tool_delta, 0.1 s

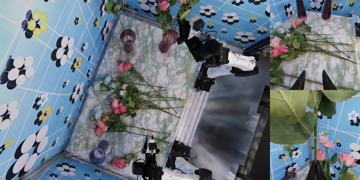R 193 677 344, -50 -5 87, 87 2 50, 2. L 87 990 -221, 1 47 88, 100 0 -2, 29. Camera 1210, 0 100 6, 100 0 0

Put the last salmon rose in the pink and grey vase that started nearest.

R499521518508502501498 L500500500500500500501
